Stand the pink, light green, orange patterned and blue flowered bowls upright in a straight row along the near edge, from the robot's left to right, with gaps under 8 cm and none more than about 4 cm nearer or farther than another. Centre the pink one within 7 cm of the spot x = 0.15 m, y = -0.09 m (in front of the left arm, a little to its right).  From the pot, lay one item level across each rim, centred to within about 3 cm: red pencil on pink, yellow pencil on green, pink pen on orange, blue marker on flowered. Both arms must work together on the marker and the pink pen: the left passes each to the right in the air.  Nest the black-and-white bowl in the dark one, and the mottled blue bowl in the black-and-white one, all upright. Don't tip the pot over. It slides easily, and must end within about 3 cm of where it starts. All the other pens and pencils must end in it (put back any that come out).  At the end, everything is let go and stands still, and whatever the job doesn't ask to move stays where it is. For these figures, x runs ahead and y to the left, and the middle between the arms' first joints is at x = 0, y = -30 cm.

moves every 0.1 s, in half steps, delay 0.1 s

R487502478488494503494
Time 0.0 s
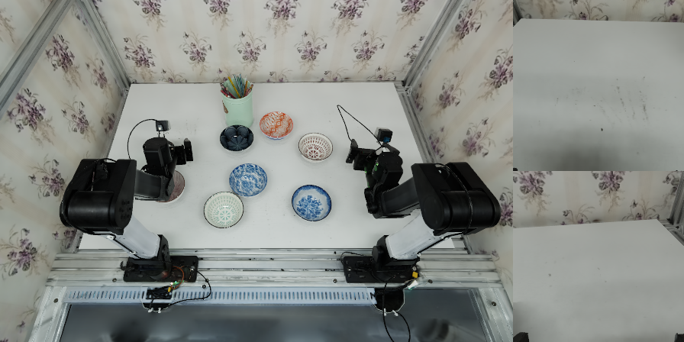C558 R585680390512520597599502488090 L429685392489538592599506510091

R475502457475490507494
R465502437463484510490
R458520429452482511493
R453552423439480512490
R451564421432480512493
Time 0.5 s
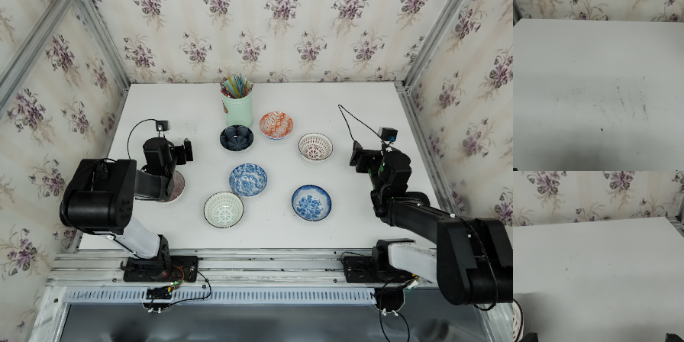C558 R581673381505527596600505494077 L429685392489538592599506510091

R454556418432480512489
R456546415434480511493
R457538413437480511490
R455532409439480512493
R455528409442482512490
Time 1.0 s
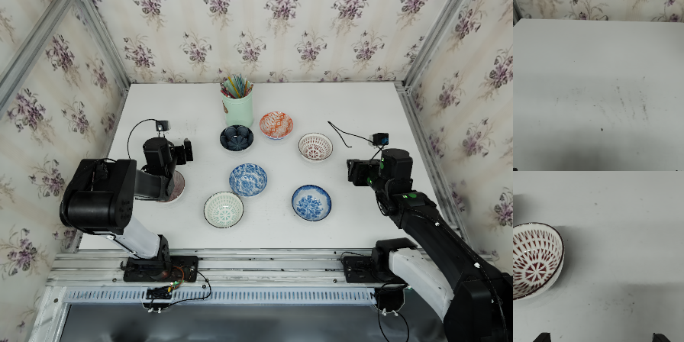C558 R572679368490557581599511504060 L429685392489538592599506510091

R455520409443482513493
R455516409446482512489
R457510411448482513493
R470506433461488509500
R474504438464488508493
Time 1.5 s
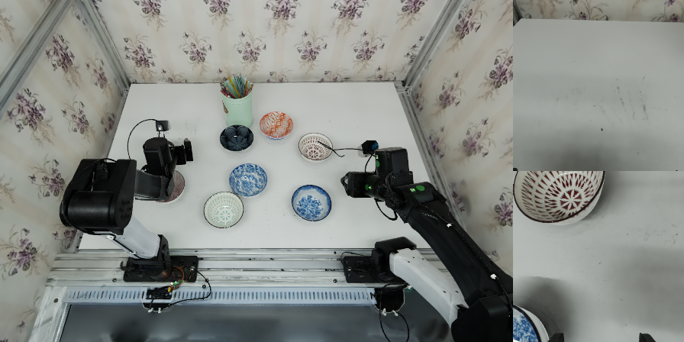C558 R564682353477578559597520511046 L429685392489538592599506510091

R473500443468490509493
R472496444468488509500
R477494461477492508500
R482494467481494506493
R483494470484494505493
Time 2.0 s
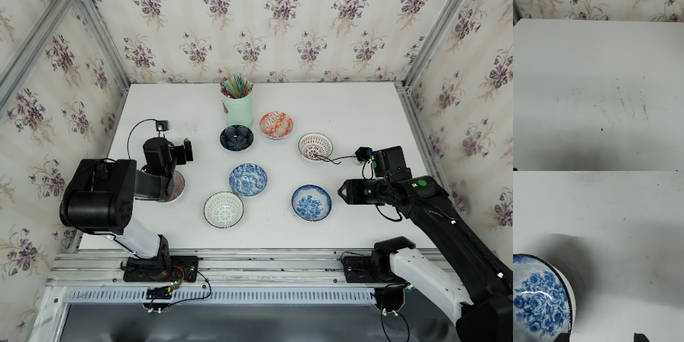C558 R559683343471586543596526513037 L429685392489538592599506510091

R484490471485494506500
R483488475486494505500
R485488476486494505500
R485490476486494505500
R487490478486496505500
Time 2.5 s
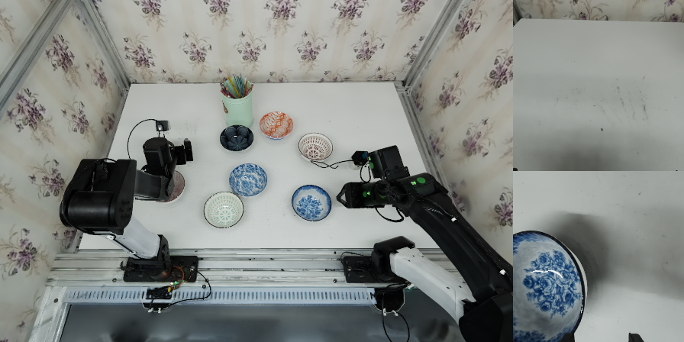C558 R557684339468588534595529514032 L429685392489538592599506510091

R489490482489496504500
R490488487495496504500
R493488492
R494488495
R494488495
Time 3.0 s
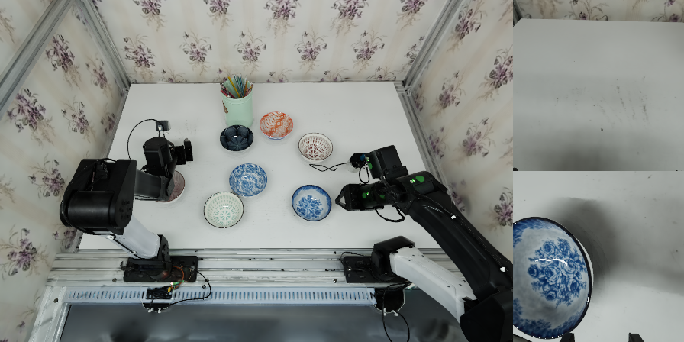C558 R556684337467589530594530514032 L429685392489538592599506510091

R495488496
R497488498
R498492499
hold
hold
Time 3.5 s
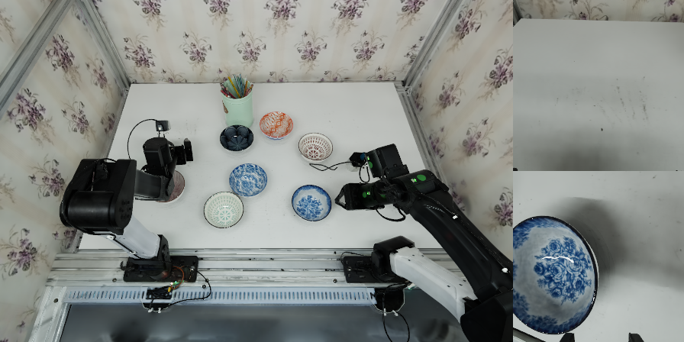C558 R555683336465589529594531515032 L429685392489538592599506510091

hold
hold
hold
R483522512
R467544525
R469544525
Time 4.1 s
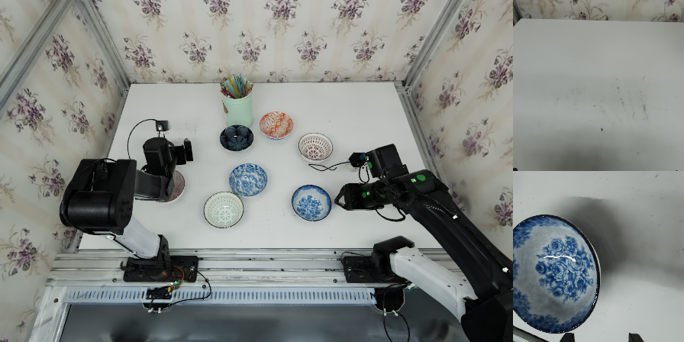C558 R554683336465589529593532516032 L429685392489538592599506510091

R477560528
R479564532504508498500
R479560532506506499500
R481554529506506499500
R488538526507506500500
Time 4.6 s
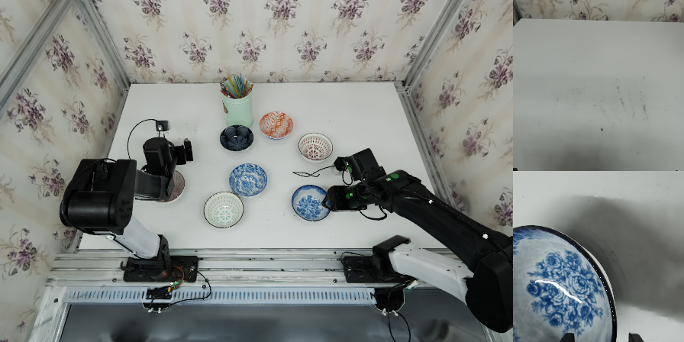C558 R548694339465590525593532515032 L429685392489538592599506510091

R492526521509504502500
R498518513507502500490
R502516507504502498490
R506514502502502497472
R507516498501502496477
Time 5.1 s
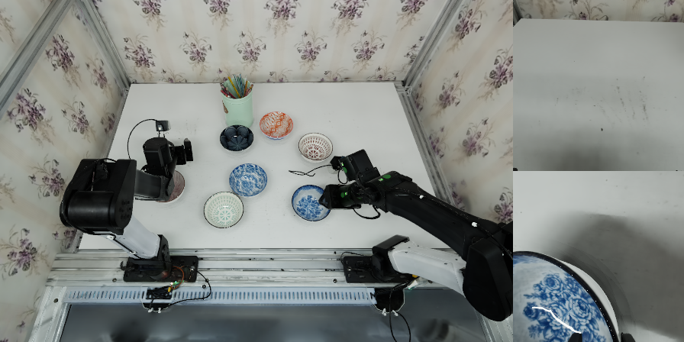C558 R546696342464589528593533515015 L429685392489538592599506510091

R505516496500502497493
R504512498
R505512496
R505512494
R506492495
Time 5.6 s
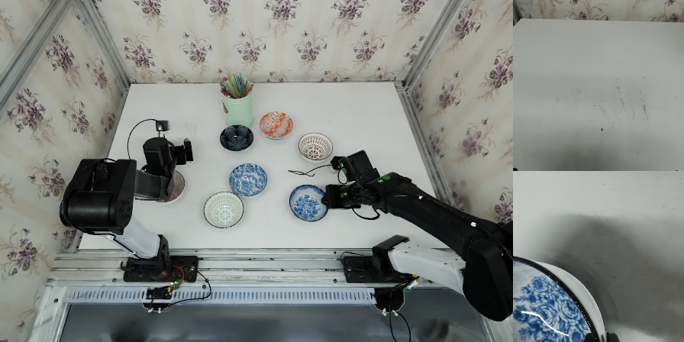C558 R546697343464588529593534514005 L429685392489538592599506510091

R508470493496500495496
R509450492496500495496
R506430495
R499434502
R494448508505498504496
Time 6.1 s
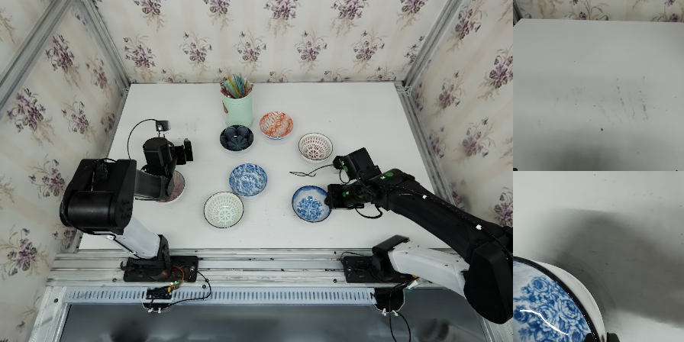C558 R548693341468591527595530512005 L429685392489538592599506510091

R494466505505498504496
R494472505505496504496
R493470510506498505496
R490468513508498506496
R490470513508498506496
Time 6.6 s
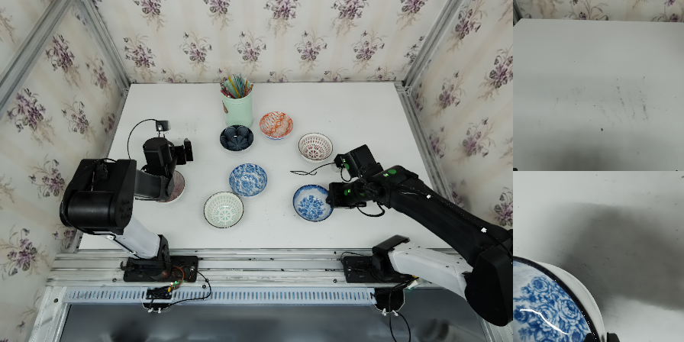C558 R549691341468591526595530512005 L429685392489538592599506510091

R492478511506498505496
R495490504
hold
hold
hold
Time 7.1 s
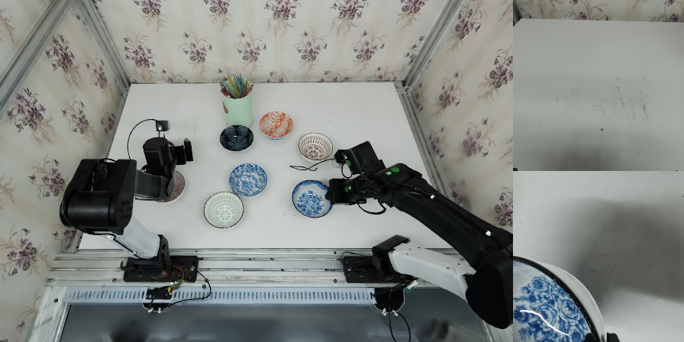C558 R548688342467590529594531513005 L429685392489538592599506510091

hold
hold
hold
R530502497
R559506494
R584510488
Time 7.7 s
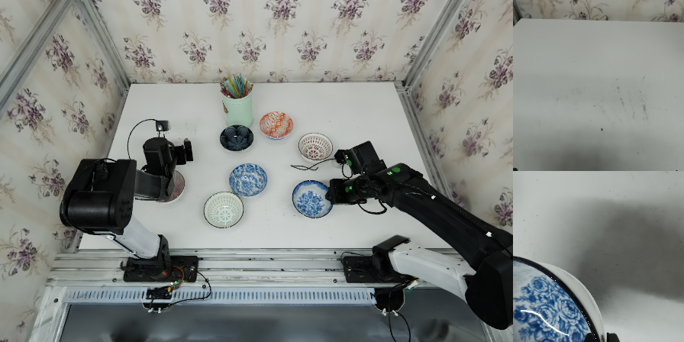C558 R549687343465589529594532513005 L429685392489538592599506510091

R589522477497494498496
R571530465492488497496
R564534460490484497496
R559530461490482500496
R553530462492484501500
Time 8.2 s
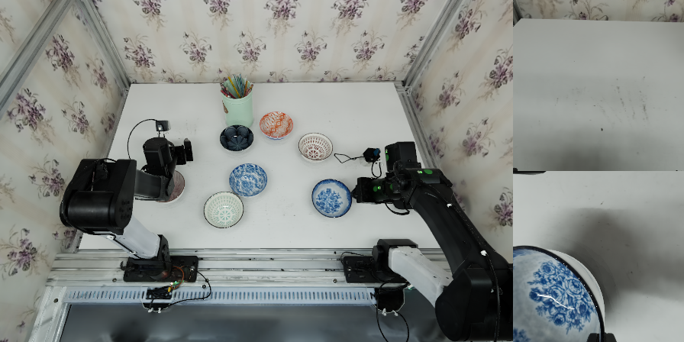C558 R567687344468588535595531509001 L429685392489538592599506510091

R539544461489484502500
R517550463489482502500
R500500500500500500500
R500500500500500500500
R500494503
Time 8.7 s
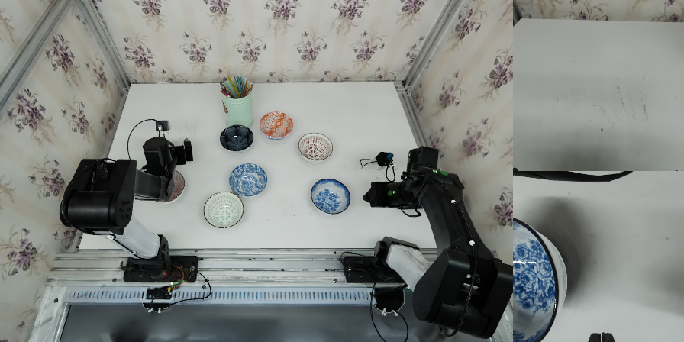C558 R575689343467588535595530512000 L429685392489538592599506510091

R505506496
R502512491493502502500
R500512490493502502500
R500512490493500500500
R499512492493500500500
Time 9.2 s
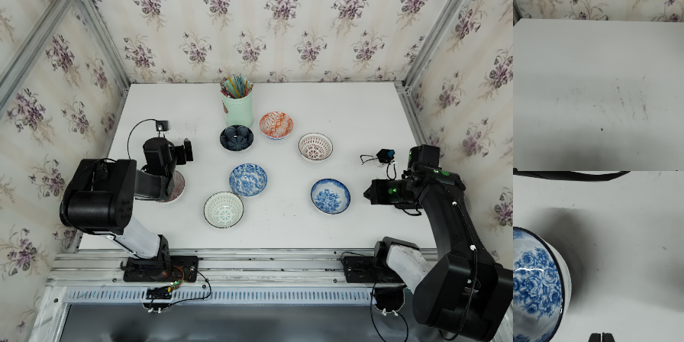C558 R575687344468587537595530512000 L429685392489538592599506510091

R499512492493500500500
R502510491494500501500
R502510491
R499508492
R499508492
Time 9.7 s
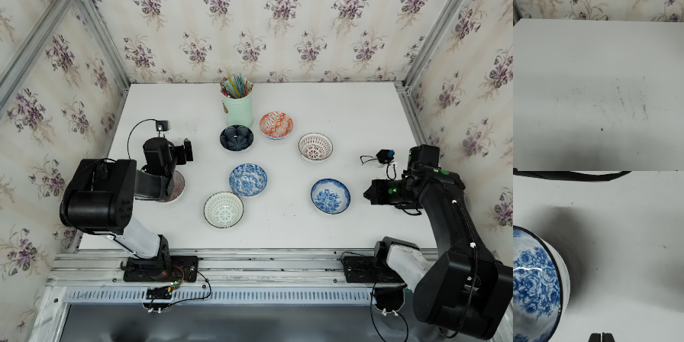C558 R575688344468587536595530512000 L429685392489538592599506510091

R499508492
R498506493
R499504494
R500502497
hold
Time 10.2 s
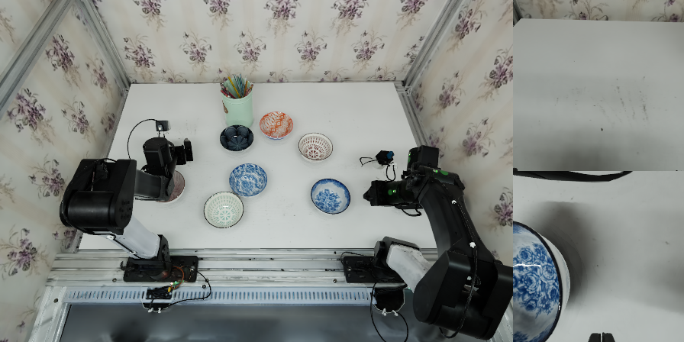C558 R575689343467588535595530512000 L429685392489538592599506510091

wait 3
R487490498494498501530
R474478495490496500530
R462466494486496502522
R460452500489498502500
R478460503492502501500
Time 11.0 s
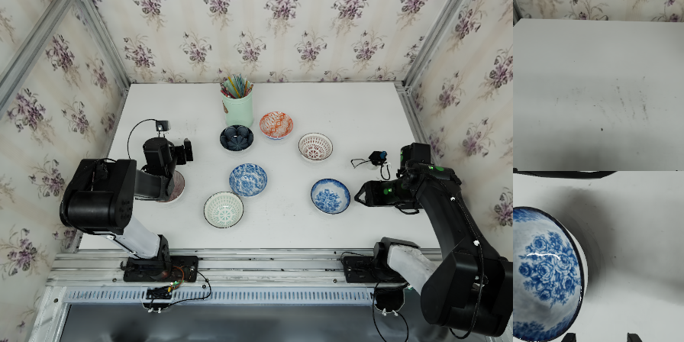C558 R570687341465589528594532515031 L429685392489538592599506510091

R490476503494506501500
R500488503496508499500
R502488504498506499500
R502488507
R503486510
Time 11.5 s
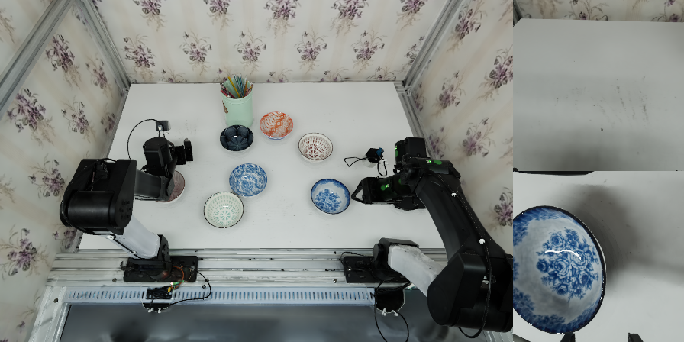C558 R568685340464590524593533513032 L429685392489538592599506510091

R503488510
R501490508
R500496503
hold
hold
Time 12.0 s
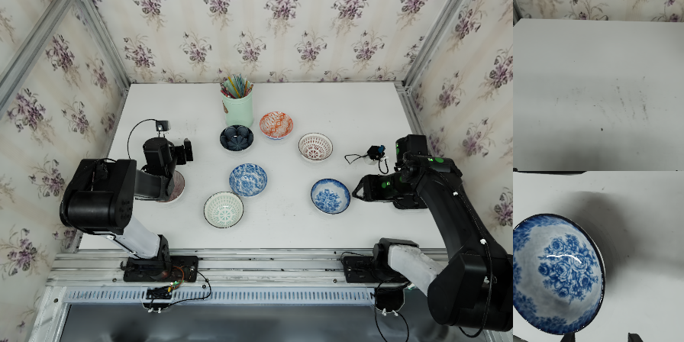C558 R568683341465590526594533512032 L429685392489538592599506510091

hold
R492524514503498500500
R485546526506498499500
R478568533
R477578531
R482564531507504500500
R485548534510504500500
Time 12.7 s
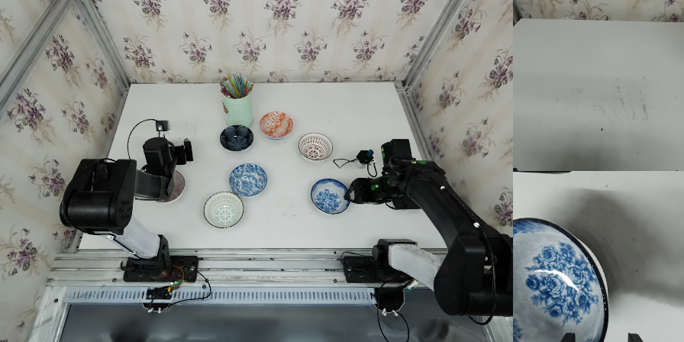C558 R564693343465591523593533514032 L429685392489538592599506510091

R491532528510506500500
R495526521507504500500
R499518512504504501490
R501514506503502500490
R500512500503502500473
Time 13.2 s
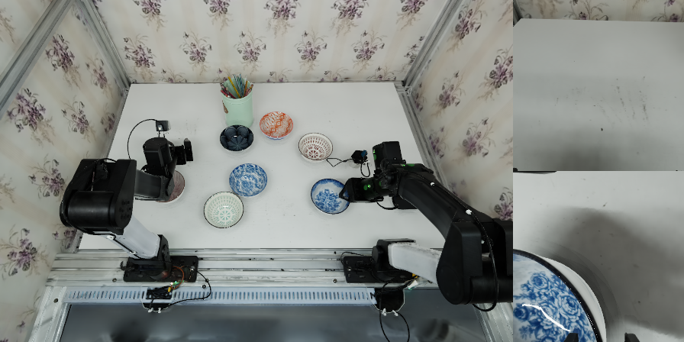C558 R563697348465590527594532514025 L429685392489538592599506510091

R500512497500500500478
R501512496500500500493
R502514494
R502512494
R502512494
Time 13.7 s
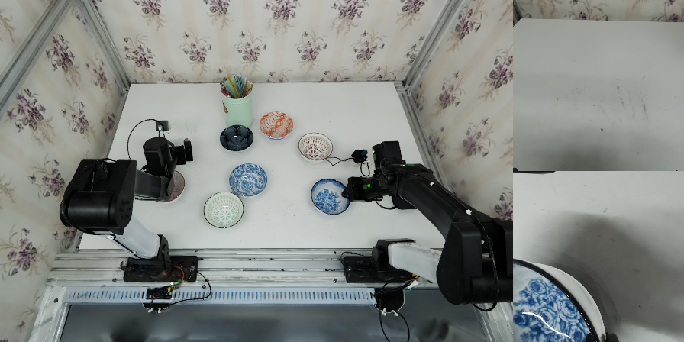C558 R562697348465589528593533514005 L429685392489538592599506510091

R503492492
R504472491
R504452491
R504432495
R499434504
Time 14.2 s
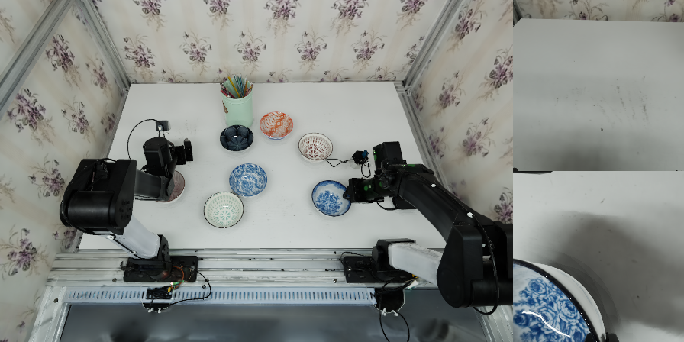C558 R563696346466591526594532512005 L429685392489538592599506510091

R496446509506498502496
R496466505
R495474504
R493472510506498505496
R493470512506498505496
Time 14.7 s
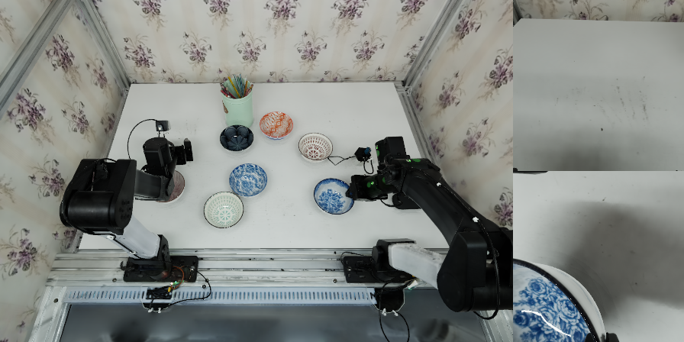C558 R564692346468591525595530511005 L429685392489538592599506510091

R492472514508498506496
R492478511506498505496
R494488505504498505496
R496496499
hold
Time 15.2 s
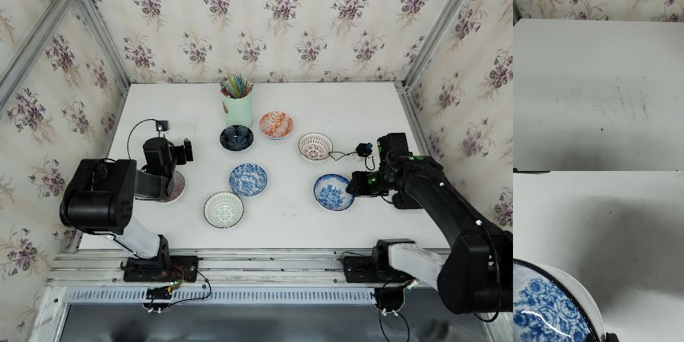C558 R563689347466590527594531513005 L429685392489538592599506510091

hold
hold
hold
hold
R520502487
R540504473
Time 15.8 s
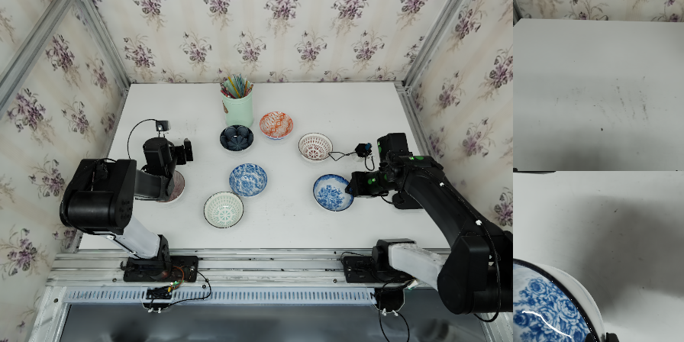C558 R563688347465590527594532514005 L429685392489538592599506510091

R559510457
R556520444496496499496
R540528440491490498496
R518542446489488502496
R507548458490488503496
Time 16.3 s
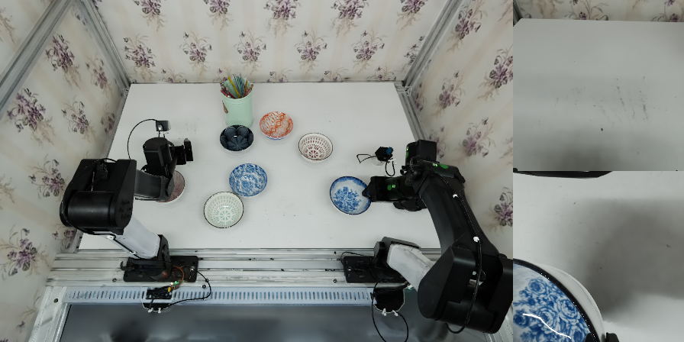C558 R575687343468589533595530511005 L429685392489538592599506510091

R499552464490490503496
R497540473492494504496
R496534485495496504496
R496534489495498504496
R494538488495498504496
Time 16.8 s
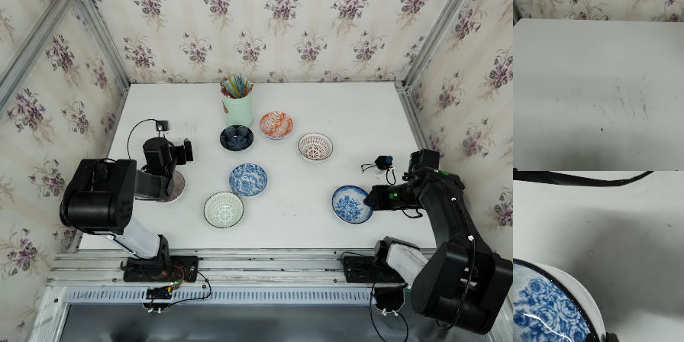C558 R576692340467589530594530514005 L429685392489538592599506510091

R492538487493498502496
R494534488495500504496
R496530489495500504496
R494530488495500504496
R494528488492500504496
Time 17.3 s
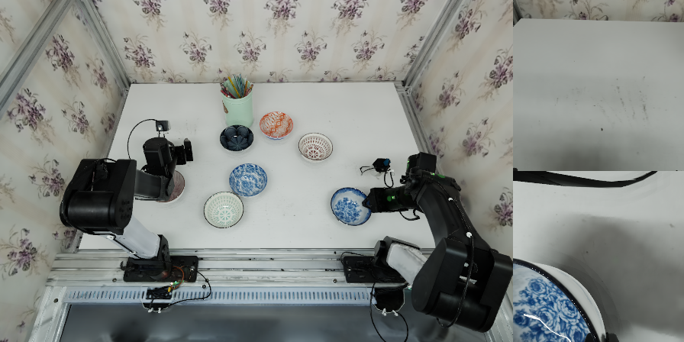C558 R576695340467589530594530515005 L429685392489538592599506510091

R494524485492500504496
R494520485492500504524
R494518485492500504524
R495520484492500504518
R498522483492500501500
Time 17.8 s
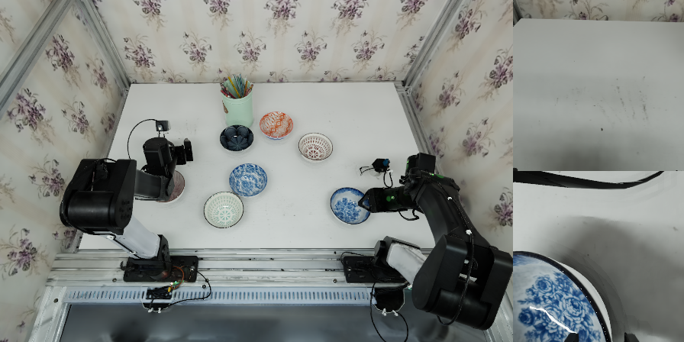C558 R575696340465589530594531516027 L429685392489538592599506510091

R498520483492502501500
R498516486493500500500
R500508493
R502504497
R502504497
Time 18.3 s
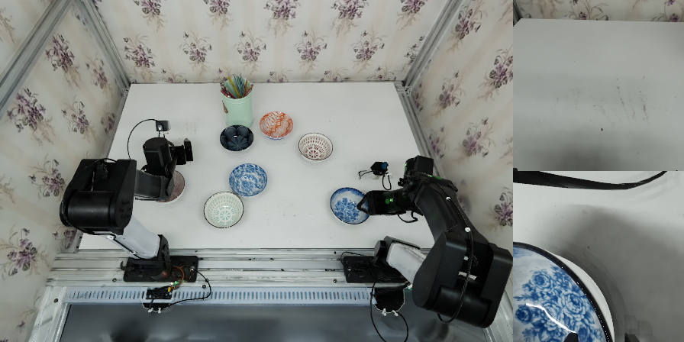C558 R575698338464589528593533515028 L429685392489538592599506510091

R502502497
R502502497
hold
hold
hold
